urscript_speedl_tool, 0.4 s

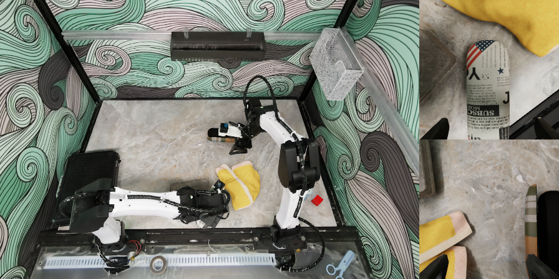R 99 813 527, -55 83 1, 2 0 100, 79. L 3 856 262, 24 92 31, 81 -1 -59, 81. Camera 933, 0 83 56, 100 -1 0

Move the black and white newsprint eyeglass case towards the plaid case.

speedl(in_tool([0.000, 0.000, 0.000, 0.00, 0.00, 0.00]), a=5) # right
rq_move(35) # right
speedl(in_tool([0.000, 0.000, 0.006, -0.01, 0.00, 0.00]), a=5) # left
rq_move(35) # left
